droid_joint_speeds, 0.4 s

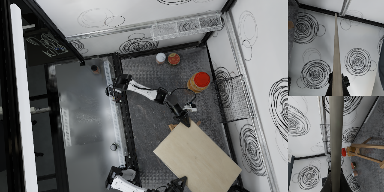R joints -34 64 79 -40 -61 66, 306 -328 400, 84 50 -21, -20 -9 -98, 8. L joints -34 99 82 22 39 -103, 396 -52 359, 38 -92 1, 19 9 98, 8. Camera 139 -16 1537, 3 15 -99, 98 -18 0

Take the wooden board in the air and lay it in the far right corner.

[0.00, -0.01, -0.01, 0.00, 0.00, 0.01, 1.00, 0.00, 0.00, -0.01, 0.04, -0.01, -0.01, 0.39]
